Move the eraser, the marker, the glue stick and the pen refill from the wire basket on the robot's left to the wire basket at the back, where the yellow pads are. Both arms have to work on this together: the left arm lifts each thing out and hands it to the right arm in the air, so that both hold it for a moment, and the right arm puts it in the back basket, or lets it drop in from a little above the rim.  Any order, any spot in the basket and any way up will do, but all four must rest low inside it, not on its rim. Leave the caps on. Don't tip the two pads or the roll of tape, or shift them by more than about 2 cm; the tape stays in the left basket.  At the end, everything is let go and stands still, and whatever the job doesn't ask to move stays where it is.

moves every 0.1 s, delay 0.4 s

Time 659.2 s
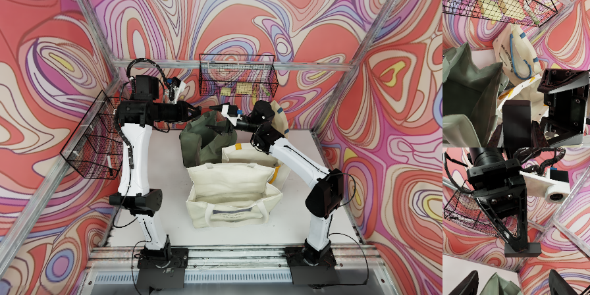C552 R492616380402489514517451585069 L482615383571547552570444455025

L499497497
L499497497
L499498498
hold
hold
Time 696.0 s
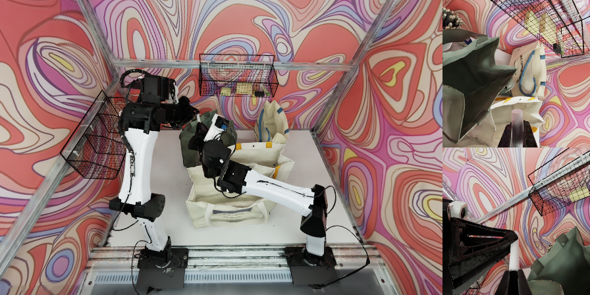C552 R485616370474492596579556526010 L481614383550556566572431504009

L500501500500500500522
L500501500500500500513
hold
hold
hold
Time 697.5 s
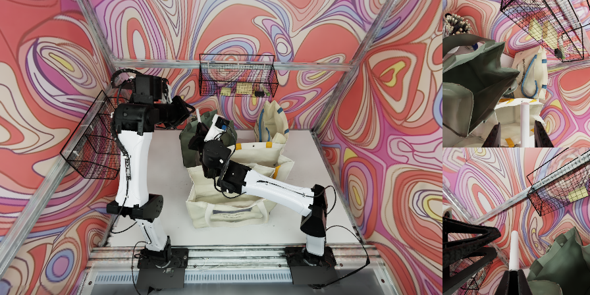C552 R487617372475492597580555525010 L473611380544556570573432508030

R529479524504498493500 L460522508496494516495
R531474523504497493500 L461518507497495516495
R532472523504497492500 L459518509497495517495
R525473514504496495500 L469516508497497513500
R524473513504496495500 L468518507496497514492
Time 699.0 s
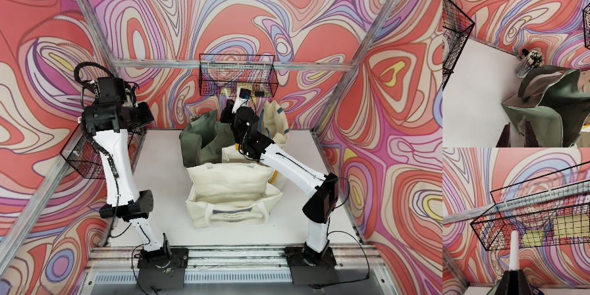C552 R515614407479494597593529522010 L433621382504568573593470522012

R516486519504497493500 L471503497500499512500
R518487520504497493500 L474504499499499511500
R517486521504497492500 L476505498499500510500
R520483524505496491500 L473507496499499510500
R516485518504497493500 L478505495499499508500
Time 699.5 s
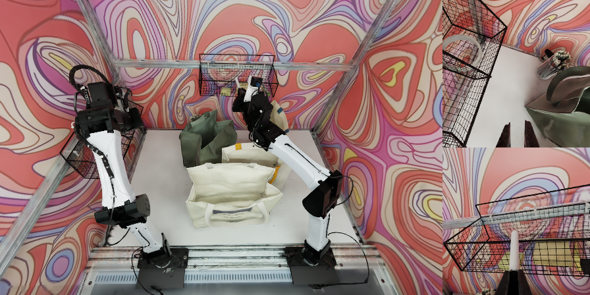C552 R527610418480491598595521521010 L421624381493569572595484525012

R519487519504497492500 L481501496500499508500
R519486520504497492500 L483500497500500507500
R519485522505496491500 L482502496500499507500
R514488515503496493500 L485502496499499505500
R514490512503497493500 L491500497500499504500
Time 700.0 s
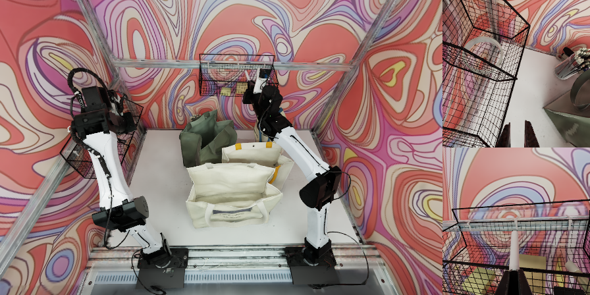C552 R537608428481490598597511520010 L414628380486570570596493526012

R510490510503497494500 L494497498
R509488509503497494500 L495497498
R508489508503497495500 L496498498
R506492504502497496500 L497498497
R506493503501497497500 L497499497
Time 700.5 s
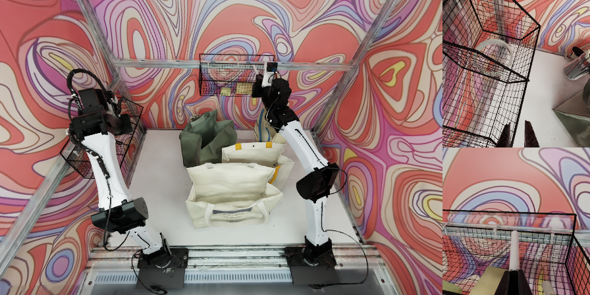C552 R545606437480488597598502521010 L410629380483570570596498526012

R504492502502497497500 L498499498
R504491502502497497500 L499499498
R505492502502498497500
R504493501501498498500
R503493501501498498500
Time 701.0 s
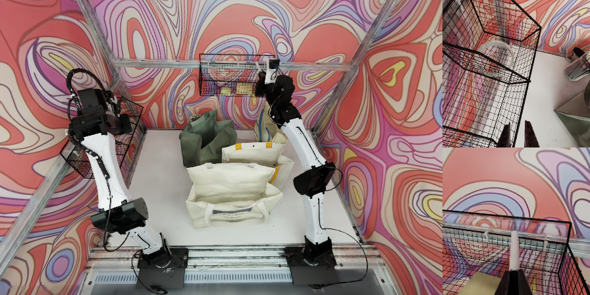C552 R548605441478487597598498522010 L410628379482569570596499526012

R503493501501498498500
R502495500
R501498499
R500498498499498499525
R499495496500498500525
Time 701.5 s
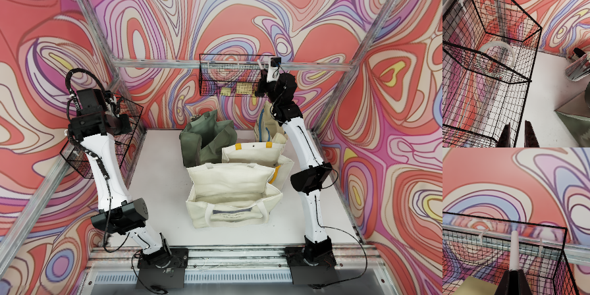C552 R550604443478485596598495522010 L410628379481569570596499526012

R499493496501498500516
R499494497
R499498499
hold
R500503502
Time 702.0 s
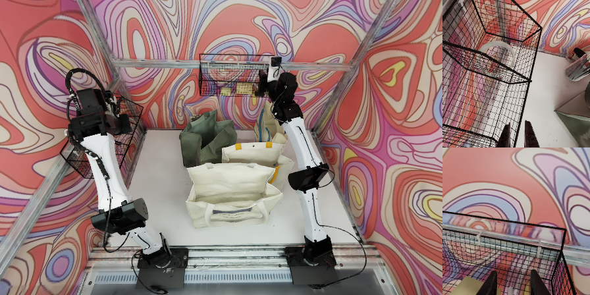C552 R550604443477486596597494522034 L410628379481569570596499526012

R500502501
hold
R501497499
R501496499
R500497499
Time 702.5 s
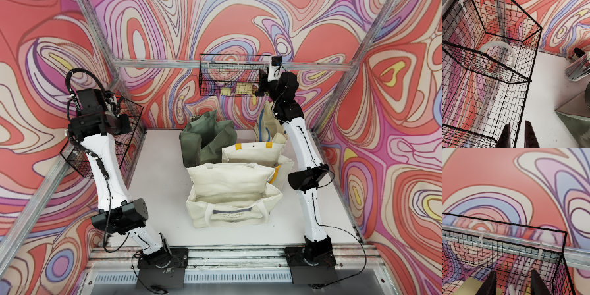C552 R550604443476486596597494523034 L410628379481569570596499526012

R501498499
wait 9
R498497497 L494503504499493498500
R496496495 L489504508499485497500
R491494488499499502500 L485505511499479496504
R488492482498499502500 L482507513500475496500
R482490471497498504500 L483508512501474496505
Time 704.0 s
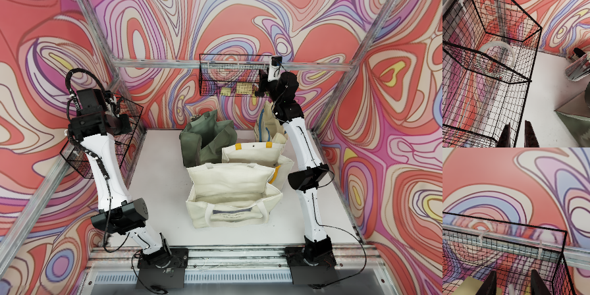C552 R550604443476486596597494523034 L409628379481569570596499527012

R478480459499498506500 L483506510502473496500
R477474452500498508500 L483503509503474497500
R481471451502499509500 L484502508504475498500
R487475455501500508500 L487504506503478499500
R492480455500500508500 L488505505503480499505
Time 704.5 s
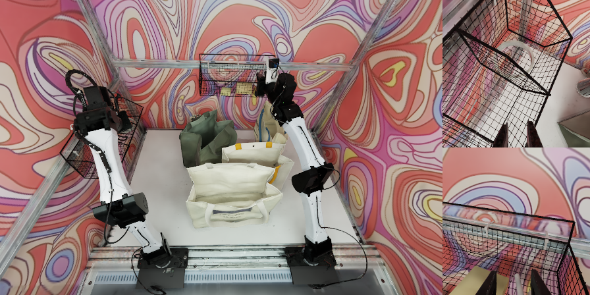C552 R545607438474494596596495526035 L403631382465571561585496553017

R494485454500500508500 L488504505503481500505
R493490451498500508500 L488504505503480500500
R496487463500501507500 L492503504502485500500
R498488463501501508500 L492504504503485501500
R501494461500501507500 L490505502503483501500
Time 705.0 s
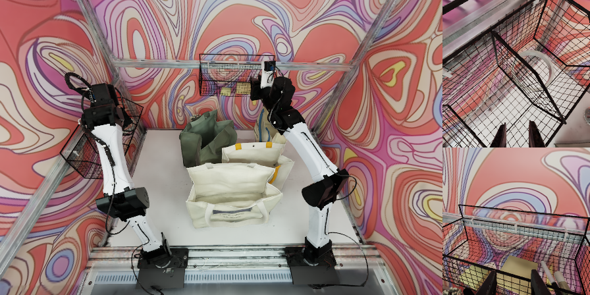C552 R537603421471495595596501530035 L398632384452570553568493573022

R500500459498501506500 L490506503503482501500
R500497454499500507500 L488509505503480502500
R503496452499500508500 L487511504504477503500
R505497463500501507500 L490508501503481503500
R506498467500502507500 L489507499504480504506
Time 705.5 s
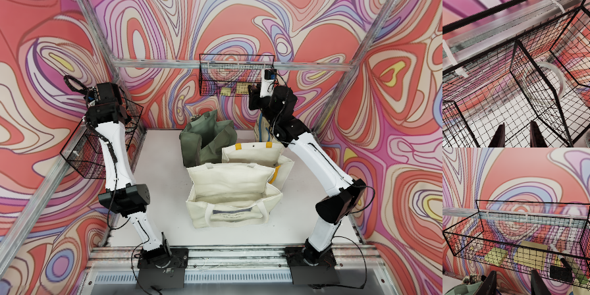C552 R534604407469498595595507531035 L394633384442567545553490584022

R506502469500502506500 L487508499504477505506
R505508469498501505500 L485512498505475507506
R506505470499501505500 L485515498504473508500
R507498479500501505500 L486515495504474509500
R506496487501502504500 L486514495505474511500
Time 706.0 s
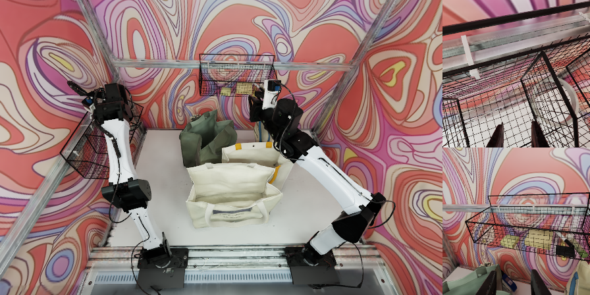C552 R534606393468499595594512532035 L390635385431564533532486594027

R504496493501502503500 L490519496499482507500
R503499495 L494524497493490504500
R502499495 L496529498489495501500
R502499495 L497530496487497500500
R502498495 L497525496488498500500
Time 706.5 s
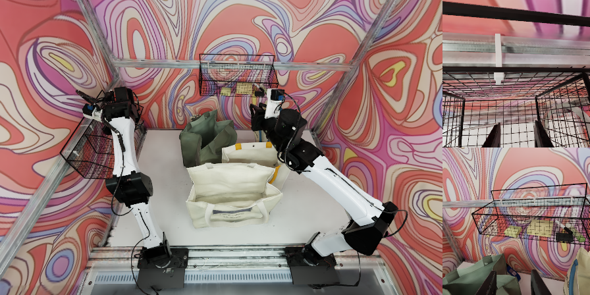C552 R535607386468499595594515532035 L385641384419556515506482598030

R502496496 L497521498491498500500
R502496498 L496517498494498501500
R501498499 L495517497495496500507
L495515495497494500507
R499502500 L495508496499495501500
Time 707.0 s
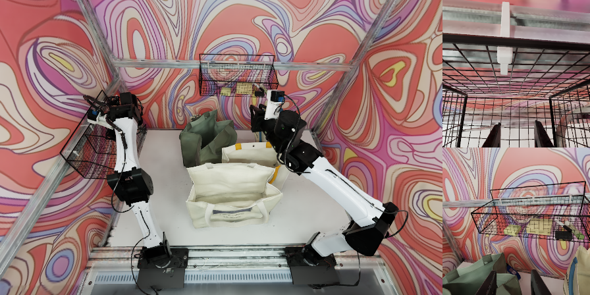C552 R535607385469499595594516531035 L384648383419558508503490599030

R499502500 L496510495498494500507
L495512495497494500507
L494514495496494499510
L493513494495494499507
L495509495496495500500
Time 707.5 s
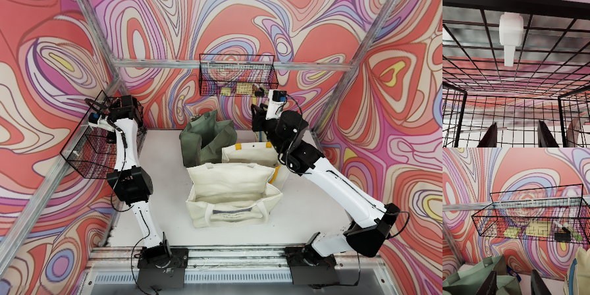C552 R536606385469498595594516531035 L383652383420559505499490600040

L497506496496497500500
L499505497496498501500
L499504497496499501500
L499504497496499501500
L499504497496499501500
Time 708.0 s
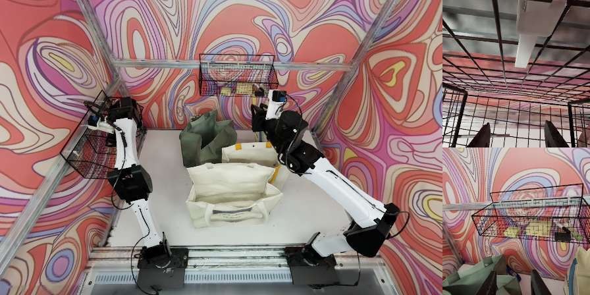C552 R536607385469498595594516531035 L382655382421561501494491599050

L499504497496499501500
L500503497497499501500
L500501498
hold
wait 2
L500502500
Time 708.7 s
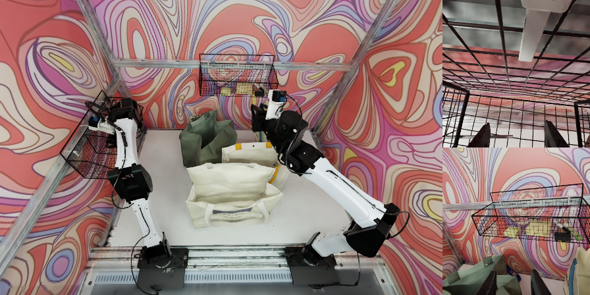C552 R536607385469498595594516531035 L381656381420561498494494600050

L500505501
L502508502501501498500
L504509504502502496500
L505506506503504495500
L506506507503505495500
L508506509504507494495
L510506511504508493495
L510505512504510492492
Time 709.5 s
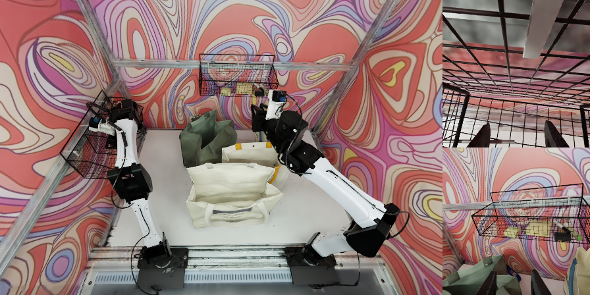C552 R536607385469498595594516531035 L381657381420559497492495600050

L511505512505511492492
L512505514506513491492
L513504515507513491492
L512505516507514491492
L512504517507514492492
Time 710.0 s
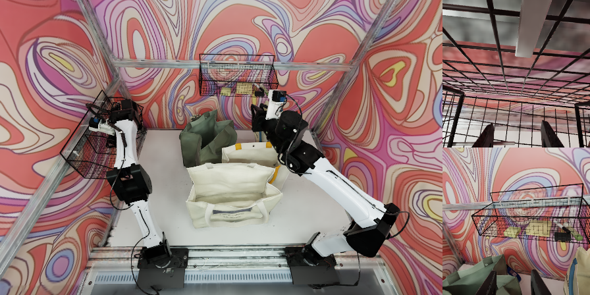C552 R536607385469498595594516531035 L381657382420560502496492600039

L511504517507514492492
L511504517507514492492
L510505516506512493492
L509504515506511494492
L508504513505509494492
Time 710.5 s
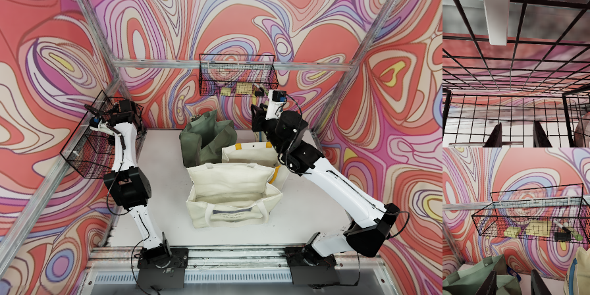C552 R536607385469498595594516531035 L382657384423562512506488599025

L507504510505507495493
L506500506503506496495
L504496503502504497495
L504494503501504497495
L504491503502504497500
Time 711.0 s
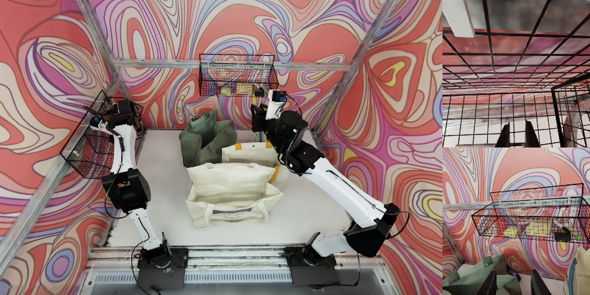C552 R536607385469498595594516531035 L383657386424563519511484598009

L504492505503504497500
L503495506503504497500
L503498506503504497500
L503497507503504498506
L502497507503504498500
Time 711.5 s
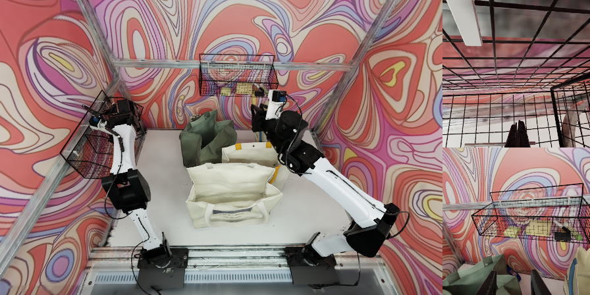C552 R536607385469498595594516531035 L383656386425563519511484598000

L502497507503504498500
L502497506503504498500
L501496505503503499500
L500495503503501500500
L500495501
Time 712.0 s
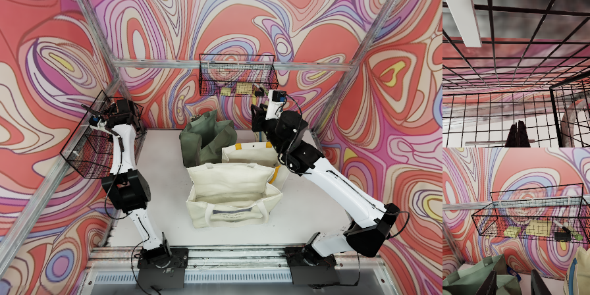C552 R536607385469498595594516531035 L384656386426564520512484598000

L500495500
L500496499
L500496499
L500496498
L500497498
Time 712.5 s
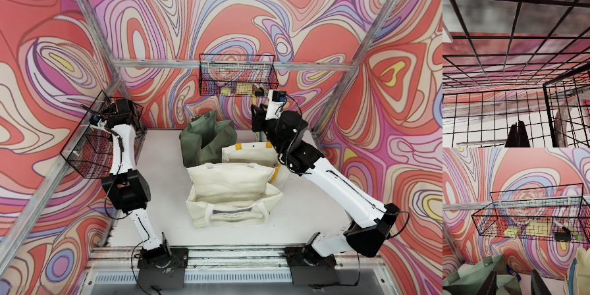C552 R536607385469498595594516531035 L384656388427565523514482597000

L500497498
L500497498
L500497498
L500498499
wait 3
L499501495497497500524
L499501491495493500524
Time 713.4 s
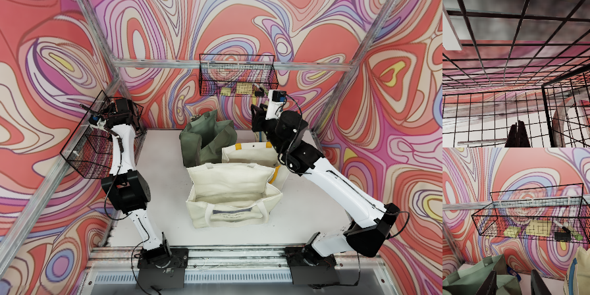C552 R536607385469498595594516531035 L384655387427564523514481597000

L499503490493492500514
L500511491490492499500
L501522492488495498500
L502525495489497498500
L504526498491499497500
L505528499491501496500
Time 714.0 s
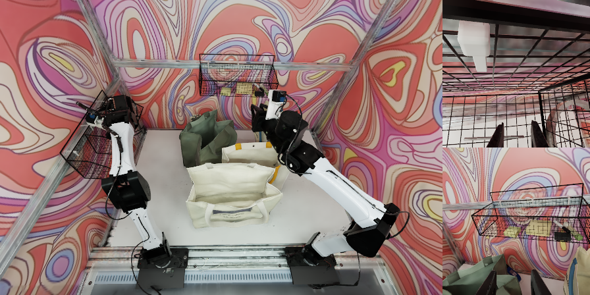C552 R536607385469498595594516531035 L384651386426563521509479597024

L505528500491502495500
L505527501492503495500
L507522504494505495495
L508521506496506495495
L508516508499507495492
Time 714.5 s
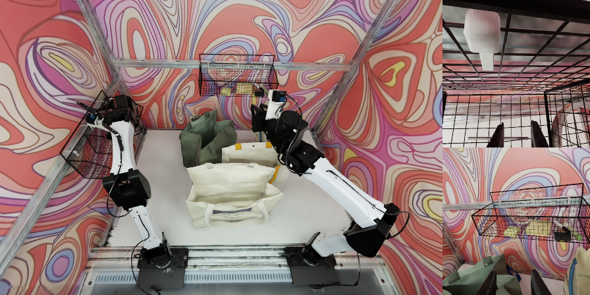C552 R536607385469498595594516531035 L384653386426565518508482598024

L508511509502507496492
L508507508503507496493
L507507507504506496495
L505507506502504497495
L503507504500503498495
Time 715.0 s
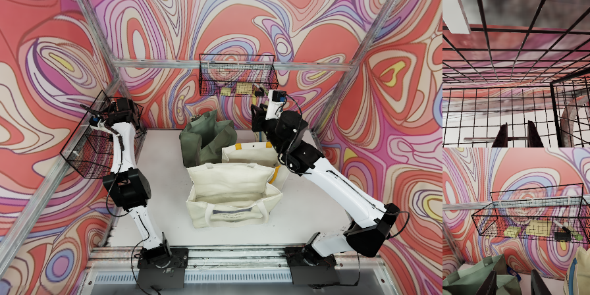C552 R536607385469498595594516531035 L385657387429568520511483598013

L499503500498500500500
L497499496497498501500
L497498494494497501500
L496498493490495501500
L496505494489495500500
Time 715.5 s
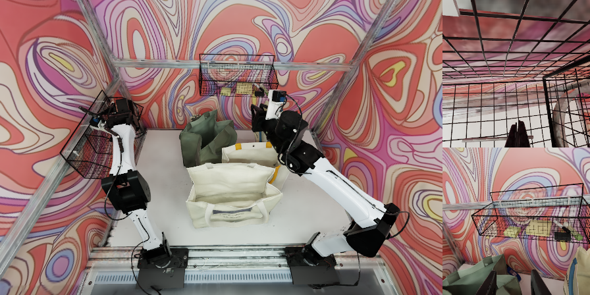C552 R536607385469498595594516531035 L386657388431568524513479597000

L497516494488496499500
L500522493489497499500
L499519496492498499500
L499515498494498500500
L499515499494499500500
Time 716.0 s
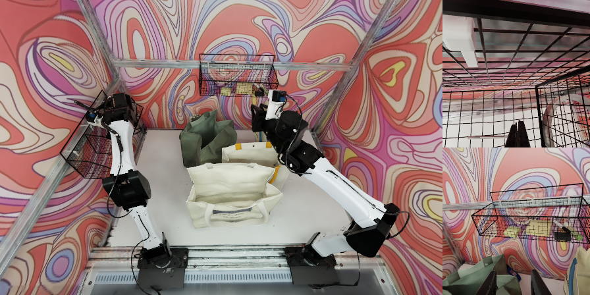C552 R536607385469498595594516531035 L385651387429567522511480597000

L499515499494499500500
L500513500495499500500
L500508500497500500500
L500503500
hold
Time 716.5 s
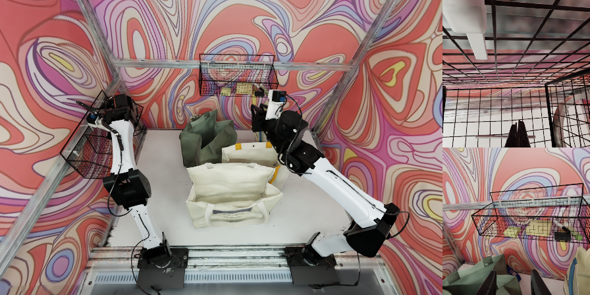C552 R536607385469498595594516531035 L385654386429568517510485598000

L500496501
L500495501
L500495501
L500495501
L500495501
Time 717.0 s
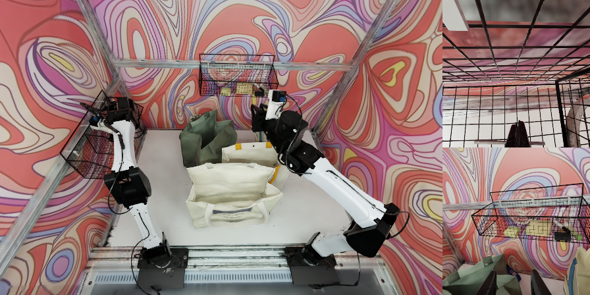C552 R536607385469498595594516531035 L385657385429569514509489599000

L500496500
L500496500
L500496500
L501496499
L501497499
L500500498499499500500
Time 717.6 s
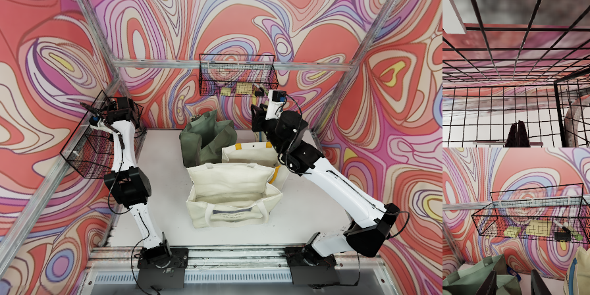C552 R536607385469498595594516531035 L385657386429569515509488599000

L499503496498497501500
L501507497498498499500
L504511497498499498500
L509512498498500492500
L513511498499501486500
L517509500500502482500
L518514502499503480500
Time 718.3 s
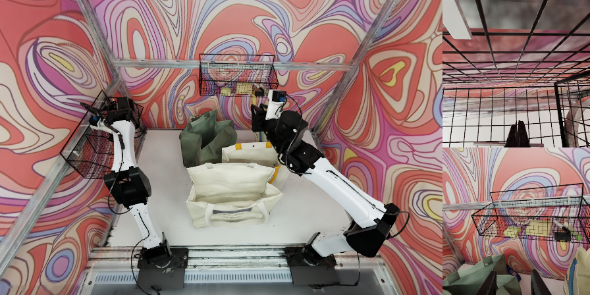C552 R536607385469498595594516531035 L384657385429569514508489599000

L519522502497505478500
L518526501496505477500
L517524501499505478500
L518521502501506478500
L513519501500504484500
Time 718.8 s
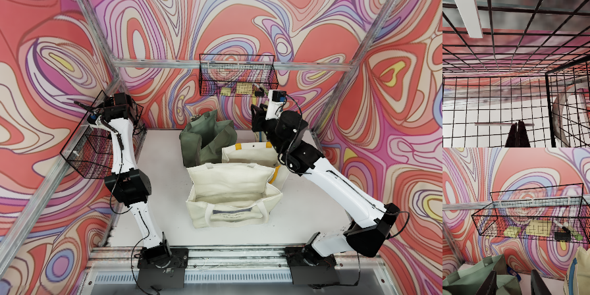C552 R536607385469498595594516531035 L389654386439576520510483598000

L508514500499502490500
L502508498498500497500
L497502497497500502500
L494497497497499507500
L492492497498499511500
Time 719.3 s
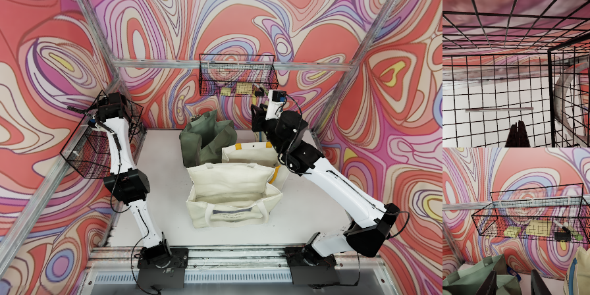C552 R536607385469498595594516531035 L392657387454585524511478597000

L495488498499499511500
L500484498500499509500
L503478499501500509500
L503475500502500510500
L506477500499502511500
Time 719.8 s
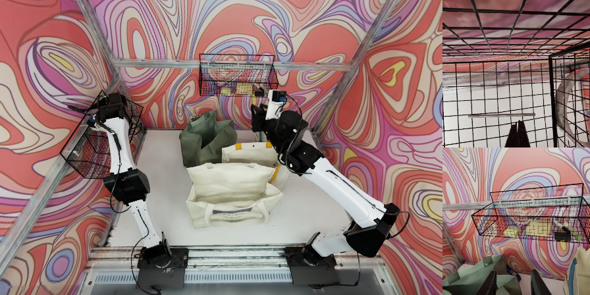C552 R536607385469498595594516531035 L390657386447582522512481598000

L509480499495503511500
L517481498493508511500
L523487497489511510500
L524500495486515506506
L522498492489517503506
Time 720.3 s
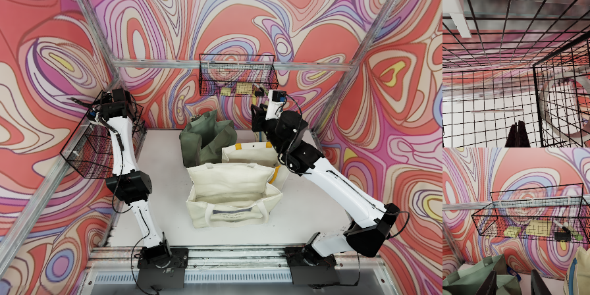C552 R536607385469498595594516531035 L392646387438574526516479597000

L517494489493519502508
L515486492498522502507
L513483497500525501506
L512484502501527501500
L510489504500528501500
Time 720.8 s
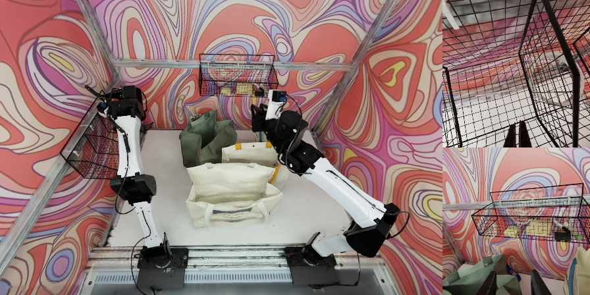C552 R536607385469498595594516531035 L401643385436572528534494594004

L509493504499529502500
L509491505500530502500
L510489505500530502500
L511488505501530501500
L512489505500531501500
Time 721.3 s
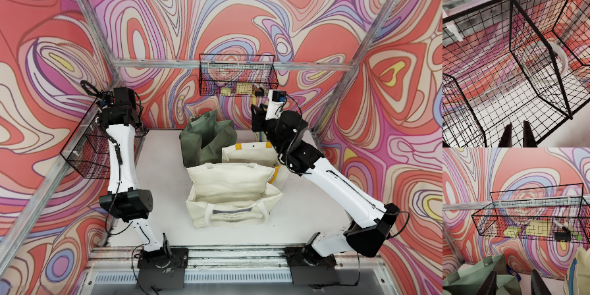C552 R536607385469498595594516531035 L404636380445570545560496580009

L513491505500531501500
L514490505500532501500
L516488504501532501500
L517486503501531500500
L515490503501524499500
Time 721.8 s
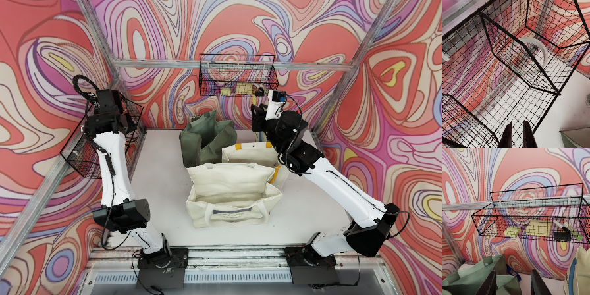C552 R536607385469498595594516531035 L405632379460570559582499557009

L513496504501516498500
L510506507499510497500
L507509507499507496500
L505508507499505496500
L505508507499504496500
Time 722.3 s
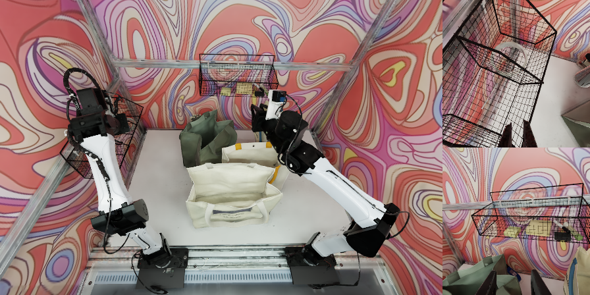C552 R536607385469498595594516531035 L407626377474568569594502533009

L503507506499503497500
L501507505499502498500
L500505503
L499503502
hold
